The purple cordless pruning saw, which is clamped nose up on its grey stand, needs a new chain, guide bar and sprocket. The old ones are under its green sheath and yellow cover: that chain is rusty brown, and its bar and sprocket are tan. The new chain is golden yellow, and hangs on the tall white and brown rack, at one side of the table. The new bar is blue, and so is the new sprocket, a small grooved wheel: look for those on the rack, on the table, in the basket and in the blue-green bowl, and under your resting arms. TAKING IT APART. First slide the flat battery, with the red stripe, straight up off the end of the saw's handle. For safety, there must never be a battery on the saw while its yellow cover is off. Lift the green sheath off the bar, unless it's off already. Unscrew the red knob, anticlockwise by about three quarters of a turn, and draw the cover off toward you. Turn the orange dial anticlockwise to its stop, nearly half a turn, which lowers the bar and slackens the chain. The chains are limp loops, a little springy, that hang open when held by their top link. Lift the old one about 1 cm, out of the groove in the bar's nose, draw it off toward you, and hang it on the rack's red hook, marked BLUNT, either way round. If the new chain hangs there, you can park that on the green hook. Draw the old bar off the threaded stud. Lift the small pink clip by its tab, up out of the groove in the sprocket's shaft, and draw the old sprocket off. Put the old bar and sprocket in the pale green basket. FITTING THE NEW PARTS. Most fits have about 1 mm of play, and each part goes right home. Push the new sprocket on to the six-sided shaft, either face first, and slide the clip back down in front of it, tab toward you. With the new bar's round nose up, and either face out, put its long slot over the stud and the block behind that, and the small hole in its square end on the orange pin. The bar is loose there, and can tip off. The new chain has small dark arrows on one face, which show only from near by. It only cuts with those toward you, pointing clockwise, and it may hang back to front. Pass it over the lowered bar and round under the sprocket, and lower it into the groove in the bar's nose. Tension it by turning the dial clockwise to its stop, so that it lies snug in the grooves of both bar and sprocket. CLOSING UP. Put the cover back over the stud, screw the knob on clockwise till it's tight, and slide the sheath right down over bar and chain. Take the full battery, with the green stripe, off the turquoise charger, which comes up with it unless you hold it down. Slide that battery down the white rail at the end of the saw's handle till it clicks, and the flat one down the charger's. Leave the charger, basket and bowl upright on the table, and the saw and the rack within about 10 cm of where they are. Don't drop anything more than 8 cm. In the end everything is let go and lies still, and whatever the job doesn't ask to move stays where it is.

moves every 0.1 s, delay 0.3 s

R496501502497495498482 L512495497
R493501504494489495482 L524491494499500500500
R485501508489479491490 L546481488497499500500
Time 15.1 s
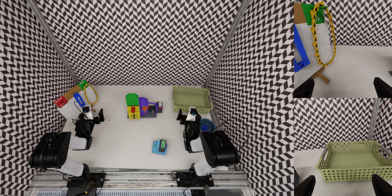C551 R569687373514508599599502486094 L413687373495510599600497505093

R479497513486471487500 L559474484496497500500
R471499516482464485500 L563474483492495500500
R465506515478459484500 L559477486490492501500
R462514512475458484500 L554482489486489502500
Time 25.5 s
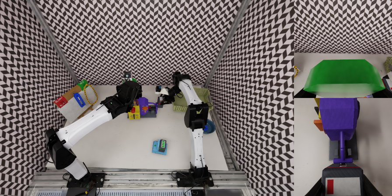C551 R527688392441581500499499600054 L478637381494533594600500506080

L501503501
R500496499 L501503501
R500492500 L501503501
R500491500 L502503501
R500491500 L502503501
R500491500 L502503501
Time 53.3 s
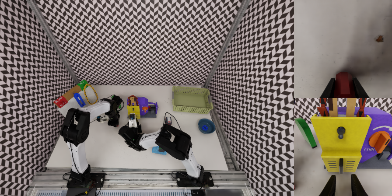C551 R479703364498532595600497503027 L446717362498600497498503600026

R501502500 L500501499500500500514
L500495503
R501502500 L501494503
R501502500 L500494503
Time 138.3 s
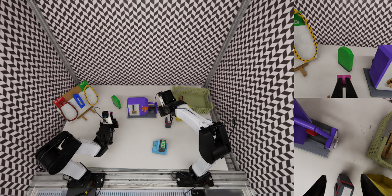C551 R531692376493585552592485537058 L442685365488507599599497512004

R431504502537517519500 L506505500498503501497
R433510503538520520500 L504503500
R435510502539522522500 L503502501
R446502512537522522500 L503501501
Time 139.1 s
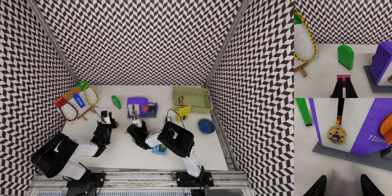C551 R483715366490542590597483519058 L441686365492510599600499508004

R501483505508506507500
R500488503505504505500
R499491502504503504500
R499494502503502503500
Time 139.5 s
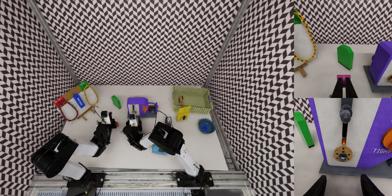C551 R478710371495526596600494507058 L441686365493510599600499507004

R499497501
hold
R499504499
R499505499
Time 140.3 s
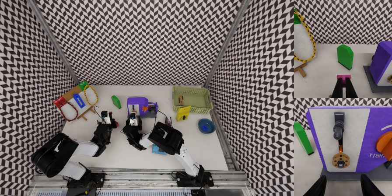C551 R479707372498522598600499503058 L441686365493510599600499507004

hold
hold
hold
R499501506499500501500
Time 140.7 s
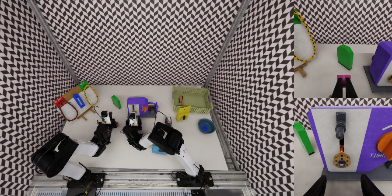C551 R478707372497522598600499503058 L441686365493510599600499507004

R497500512498501502500
R497500513498501502500
R499503514
R503507513
R505508511
R504507511
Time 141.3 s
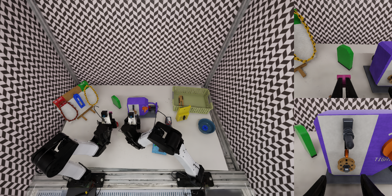C551 R476705373497521598600500503058 L441686365493510599600499507004

R503504511
R502503510
R503504511
R502504512
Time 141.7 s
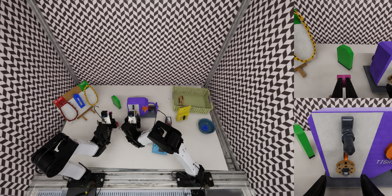C551 R476706376498522597600499502058 L441686365493510599600499507004

R502504511
R502504508
R503504506
R503504504
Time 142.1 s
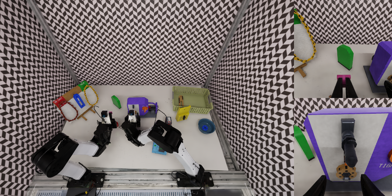C551 R476706378498522597600500502058 L441686365493510599600499507004

R503504505
R503504505
R503504504
R501502502
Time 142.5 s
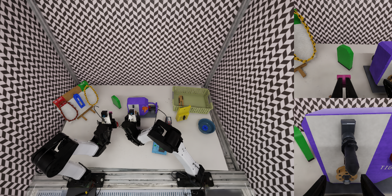C551 R476706379498522597600500502058 L441686365493510599600499507004

hold
hold
hold
R500499500500500501470
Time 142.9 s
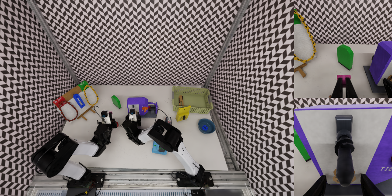C551 R477707380498523597600500502058 L441686365493510599600499507004

R500499500500500501470
R500499500500500501484
R498499500500499501493
R498499500500500501493
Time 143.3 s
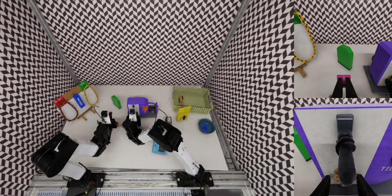C551 R477707380498524597600500502040 L441686365493510599600499507004

R499499500500500501493
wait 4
R499499496
R500500493
R501500490
R501500486
R501501480
R501501474
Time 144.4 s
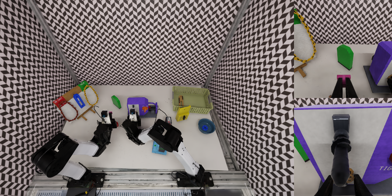C551 R477707380499523597600500501036 L441686365493510599600499507004

R510500464498499496490
R519499458497500493490
R543495459492502487504
R563487467490505484500
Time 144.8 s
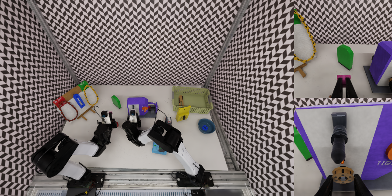C551 R477707377498523597600502501036 L441686365493510599600499507004

R579474483488507481490
R583470495487506479490
R584474511483503477504
R582482518480498474500
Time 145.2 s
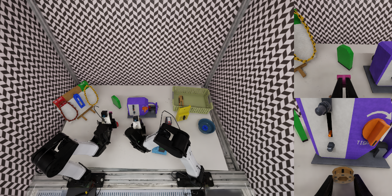C551 R488708364499533595599490504036 L441686365493510599600499507004

R574488524476492473490
R567491527474488474490
R559491533473483475504
R554488536473480478500
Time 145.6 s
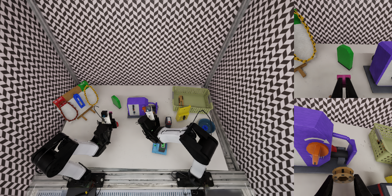C551 R513696371512544589597475500036 L441686365493510599600499507004

R553491536472476479500
R552498534470473479490
R553514531466470477490
R555526526463468476504
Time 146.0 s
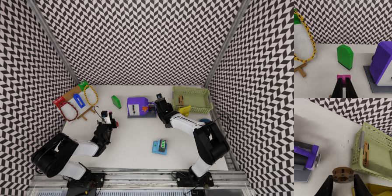C551 R533692384516559579591459512035 L441686365493510599600499507004

R557534518463466476500
R558535513463465477500
R559538506464463477500
R560540503465463477500
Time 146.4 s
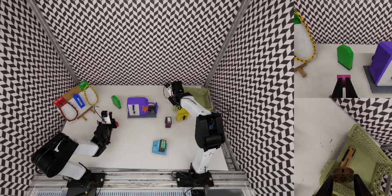C551 R557689403515576563575450543035 L441686365493510599600499507004

R560545496466463477500
R559547493467464477500
R548548491472470481500
R537546492478476485500
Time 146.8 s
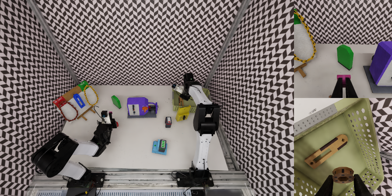C551 R578697412518588544547453575035 L441686365493510599600499507004

R524540492484484490500
R516535496489489493500
R509522496493493495500
R507512496495495496500
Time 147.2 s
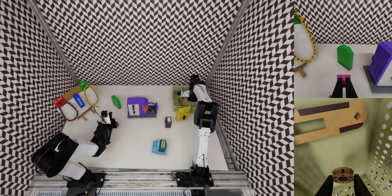C551 R594711413523593529520466592035 L441686365493510599600499507004

R507505496497497496500
R507504495497498496500
R506504495497499497514
R506505494497499497512
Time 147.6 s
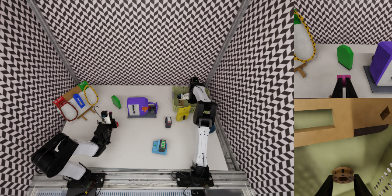C551 R595717414523594526513471595035 L441686365493510599600499507004

R505505494497499497507
R504505495497500498500
R502505495
R500505495
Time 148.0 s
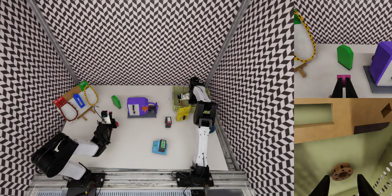C551 R596717414525593526512470595047 L441686365493510599600499507004

R497497494
R494489492
R492478490
R490468491
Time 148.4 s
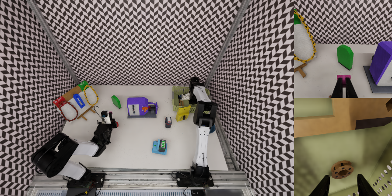C551 R597717414526593526511471595047 L441686365493510599600499507004

R490462493
R490456496504500500500
R491456502506500500500
R492458505507500500500
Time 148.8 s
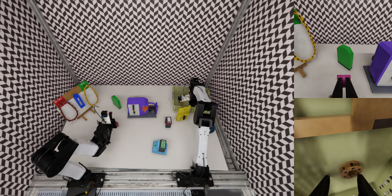C551 R597718410526594520511476596047 L441686365493510599600499507004

R492465506507500500500
R492469506507500500500
R492469506507500500500
R492470506507500500500
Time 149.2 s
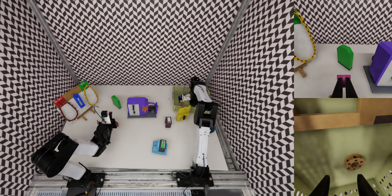C551 R596714408526595518511478597047 L441686365493510599600499507004

R493473506506500500500
R495481504504500500500
R498493502
R500502500
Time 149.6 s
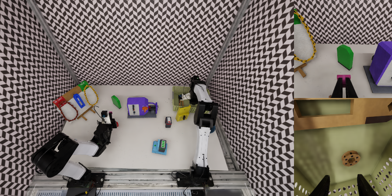C551 R595710409526594521511475596047 L441686365493510599600499507004

R501505499
R501504500
R501504501
R501504501
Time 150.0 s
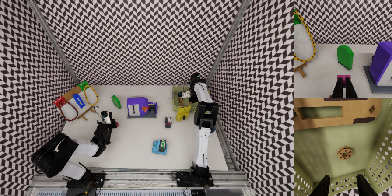C551 R594706409526593524511472595047 L441686365493510599600499507004

R501504501
R501505500
R500506499
R500506499
R500506499
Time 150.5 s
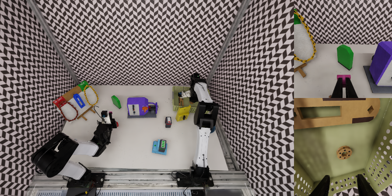C551 R594705410526593524511472595047 L441686365493510599600499507004

R500505499
R500505499
R500505500
R500505499
R500505499
R500504500
R500504500
R500503500
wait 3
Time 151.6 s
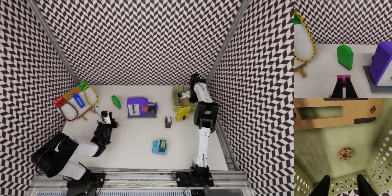C551 R594706409526594523511473596047 L441686365493510599600499507004

R504487498503500504500
R508476495504501508500
R511458484507500514500
R517439473509500519500
R515432455508498519500
R509435443507495517500
